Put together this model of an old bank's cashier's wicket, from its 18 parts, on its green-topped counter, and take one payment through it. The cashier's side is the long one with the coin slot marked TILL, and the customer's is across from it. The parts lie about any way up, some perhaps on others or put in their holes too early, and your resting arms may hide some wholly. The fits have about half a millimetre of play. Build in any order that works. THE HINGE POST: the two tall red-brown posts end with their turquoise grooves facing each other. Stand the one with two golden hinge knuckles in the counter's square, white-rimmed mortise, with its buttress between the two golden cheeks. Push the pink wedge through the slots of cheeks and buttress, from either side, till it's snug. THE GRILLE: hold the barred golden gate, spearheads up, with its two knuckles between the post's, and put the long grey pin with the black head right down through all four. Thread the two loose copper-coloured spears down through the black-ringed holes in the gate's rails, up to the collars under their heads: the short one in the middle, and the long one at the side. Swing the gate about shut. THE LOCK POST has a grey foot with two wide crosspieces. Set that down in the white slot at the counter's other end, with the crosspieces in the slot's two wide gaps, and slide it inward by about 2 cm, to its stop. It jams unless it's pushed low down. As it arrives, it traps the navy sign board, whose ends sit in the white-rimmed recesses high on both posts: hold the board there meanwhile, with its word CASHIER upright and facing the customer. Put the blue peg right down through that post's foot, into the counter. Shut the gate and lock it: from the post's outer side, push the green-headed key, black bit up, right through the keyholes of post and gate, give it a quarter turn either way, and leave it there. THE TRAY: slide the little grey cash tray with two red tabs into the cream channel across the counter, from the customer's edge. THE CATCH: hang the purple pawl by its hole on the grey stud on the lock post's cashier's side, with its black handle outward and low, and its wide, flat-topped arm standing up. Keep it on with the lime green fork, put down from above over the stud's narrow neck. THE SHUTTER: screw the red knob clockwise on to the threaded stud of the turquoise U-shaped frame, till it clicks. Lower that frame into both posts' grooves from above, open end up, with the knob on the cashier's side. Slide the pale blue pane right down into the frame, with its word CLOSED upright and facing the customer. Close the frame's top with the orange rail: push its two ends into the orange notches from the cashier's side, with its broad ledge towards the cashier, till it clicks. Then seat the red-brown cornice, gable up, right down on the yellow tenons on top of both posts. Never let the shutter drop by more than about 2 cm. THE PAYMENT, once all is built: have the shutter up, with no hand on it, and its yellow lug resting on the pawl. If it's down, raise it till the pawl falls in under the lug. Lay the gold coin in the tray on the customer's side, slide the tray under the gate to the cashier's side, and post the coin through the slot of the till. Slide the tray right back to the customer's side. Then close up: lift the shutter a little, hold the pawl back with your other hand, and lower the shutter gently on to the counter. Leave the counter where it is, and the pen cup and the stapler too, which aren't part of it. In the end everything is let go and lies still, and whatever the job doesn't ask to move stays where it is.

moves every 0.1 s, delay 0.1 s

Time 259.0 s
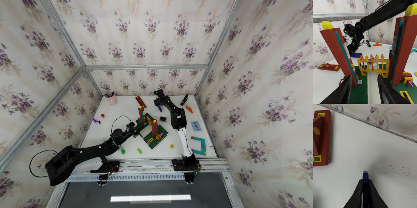C550 R501706430472580553590502544009 L471672347570508571569514429049

R500490501
R500492501
R500496501
hold
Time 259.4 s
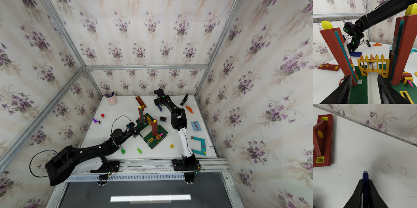C550 R500703430472579555590502544009 L471672346570508571569514429049

R500502500
R500502500
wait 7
R503489485495500504492
R507477469491500507492
R500466452489500508492
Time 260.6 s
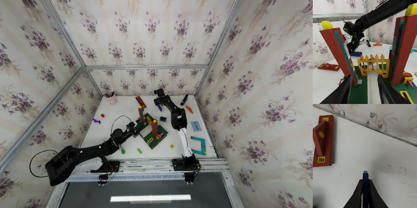C550 R500702429471579554590503544009 L471672346570508571569514429049

R491459443489501508492
R487460441491503506492
R485469437491504503492
R487477436491504501492
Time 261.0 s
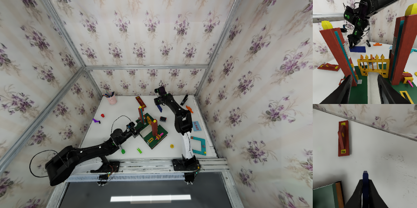C550 R498684411465579550589512544009 L471672346570508571569514429049

R494478439493506499492
R497476443496505497492
R497474445499503496492
R492476450502498494492
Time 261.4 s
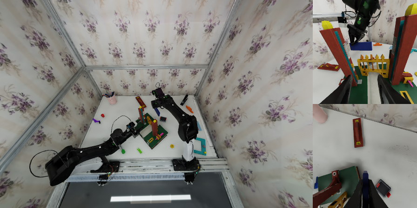C550 R493671393465579550589512543009 L471672346570508571569514429049

R489481454504494492492
R489490463503493492492
R492498470502493491492
R497504480500495492492
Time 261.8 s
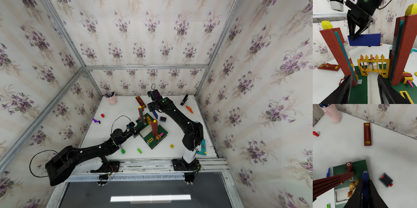C550 R488662381463577553586507551009 L471672346570508571569514429049

R498508485499497493492
R498509487499498494492
R497509487499498495492
R498508489499499495492
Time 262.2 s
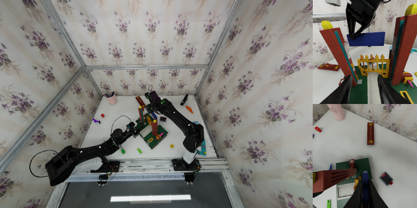C550 R485660376463577552584503554009 L471672346570508571569514429049

R499508491498500496492
R499509492498501497492
R498510492498502498492
R497509492498503498492
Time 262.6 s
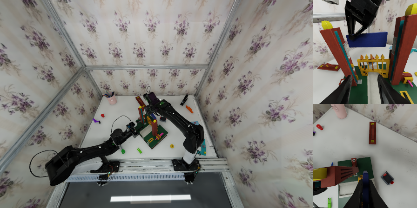C550 R483660374464577552583501556009 L471672346570508571569514429049

R497509492497503499492
R499509495498503499492
R501508497498503499492
R502508499498503498492
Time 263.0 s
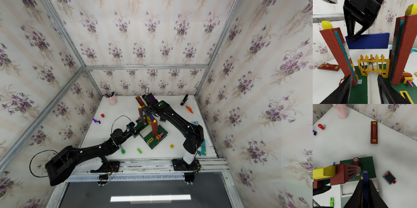C550 R482661372464577552583502556009 L471672346570508571569514429049

R502508499498502498492
R502507499498502498492
R502507499498502498492
R502507499498502499492
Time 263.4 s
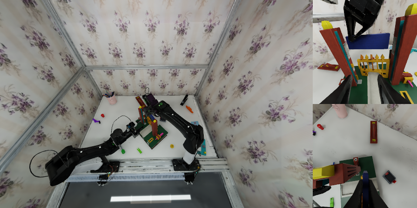C550 R482661372464577552584502555009 L471672346570508571569514429049

R501507499
R501506500
R501506500
R500504500
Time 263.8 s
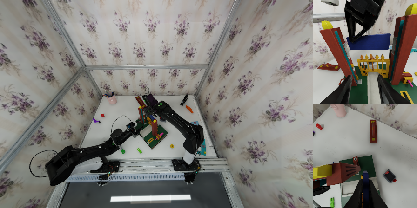C550 R482662371465578552585502553009 L471672346570508571569514429049

R500504500
R500502500
R500502500
R500502500
hold
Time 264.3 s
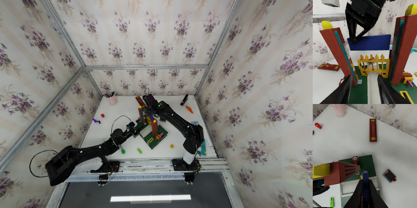C550 R483662371466578552585502553009 L471672346570508571569514429049

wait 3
R498501499500499499492
R496503497
R496503496
R495504495
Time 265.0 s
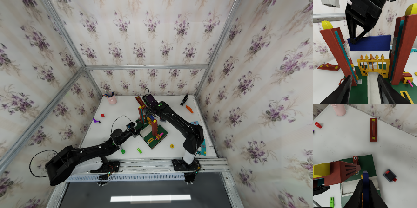C550 R482663370466579551584502554009 L471672346570508571569514429049

R496505496
R497503496
R498502497
R499498499
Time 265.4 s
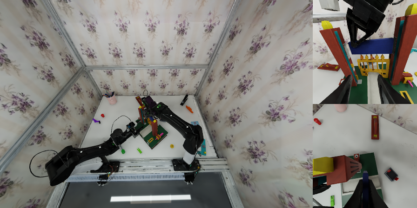C550 R481665368467580550584501555009 L471672346570508571569514429049

R499496501
R499495501
R499495501
R499494501
R499494501
R499495500
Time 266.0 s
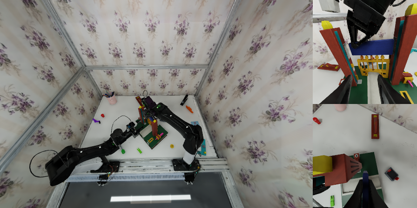C550 R481666368467580550584501554009 L471672346570508571569514429049

R500495500
R500495500
R500496500
R500496500
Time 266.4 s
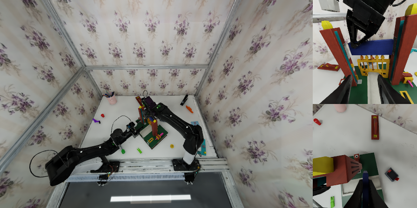C550 R481665368467579551584501554009 L471672346570508571569514429049

R500497500
R500497500
hold
hold
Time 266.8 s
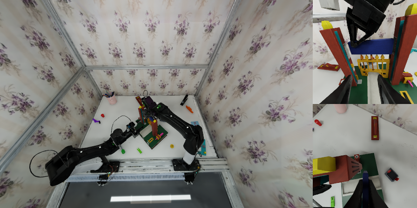C550 R481665368466579551584501554009 L471672346570508571569514429049

hold
R500499500499501500492
R500498499
R501498499
R501498498
R503499497
R503499495500499500492
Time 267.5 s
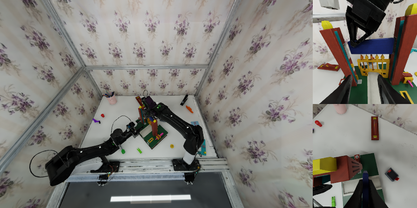C550 R481664368466579551585502553009 L471672346570508571569514429049

R503499494500498499492
R503500493500496499492
R501504493500494498492
R498508493499492497492
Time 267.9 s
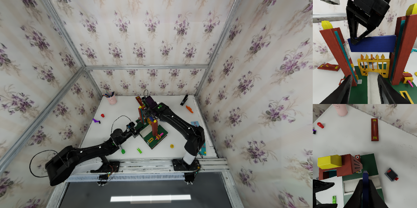C550 R481662368465578552584501554009 L471672346570508571569514429049

R496508492498491498492
R495509492498490498492
R495509491498490498492
R495509491498489498492
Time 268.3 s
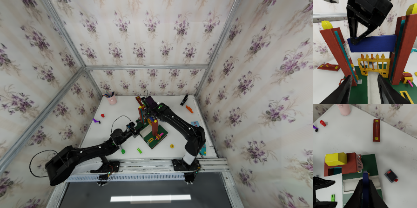C550 R480662367462578551581501559009 L471672346570508571569514429049

R495508490498489498492
R495508490498489498492
R496508491498492498492
R498508493498494498492
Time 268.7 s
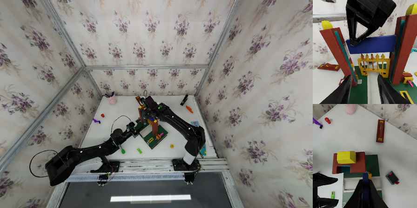C550 R479662366460578548577500564009 L471672346570508571569514429049

R499508494498495498492
R500508494498496498492
R500508494498496499492
R500508495498497499492
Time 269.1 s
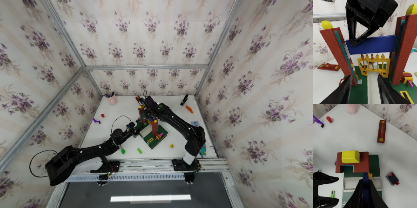C550 R479662365459578547575500566009 L471672346570508571569514429049

R500506495498497499492
R500503497
R500502498
R501502499
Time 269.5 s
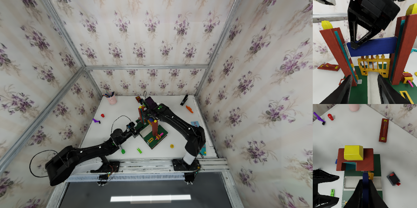C550 R478664364458579545573500568009 L471672346570508571569514429049

R502501499
hold
hold
hold
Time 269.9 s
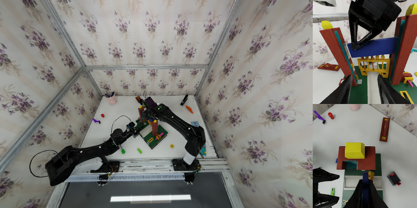C550 R478664364458579544573501568009 L471672346570508571569514429049

hold
L493487500499500501460
L487475500497500501460
L480466500496500502470
L476465501494500504491
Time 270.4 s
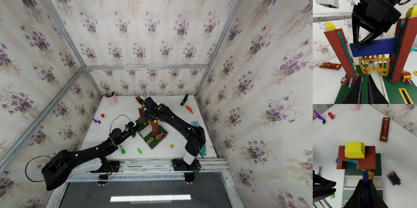C550 R479664364458579544573501568009 L468668346570509571570514430005

L473485502487500509500
L472503501481501513500
L472517504476501514500
L474524504473502514500
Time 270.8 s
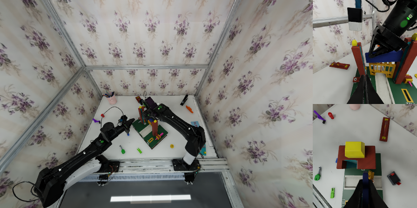C550 R479664364458579544573501568009 L458658349566516573572512432000

L478527505471503513500
L483528505471504511500
L487528506471506508500
L490528507471506506500
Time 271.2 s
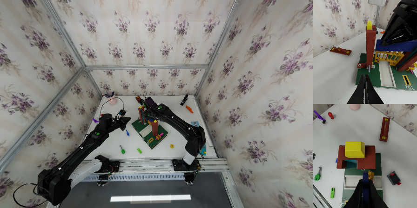C550 R479664364458579544573501568009 L449666355561547564573500432000

L493523509473507503500
L496518512474508501500
L499517514475509499500
L502517516475509497500
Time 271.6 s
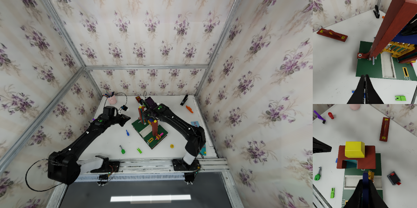C550 R479664364458579544573501568009 L447673361560563549571485431000

L505518516477510496500
L506517517477509494500
L507518518479509494500
L508518519479509493500
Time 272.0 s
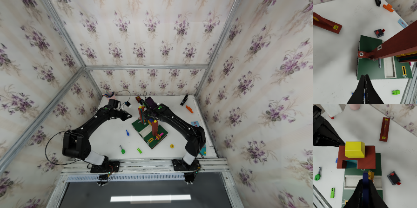C550 R479664364458579544573501568009 L447681371564572526566466433000

L509521519480509492500
L509524519481508492500
L506515509486506493500
L506516508486505493500
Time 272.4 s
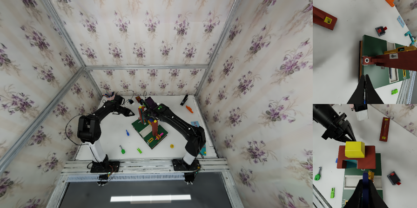C550 R479664364458579544573501568009 L450690379568572511560453436000

L506516510486505492500
L506514511489504493500
L504520507488503493500
L503518502488503494500
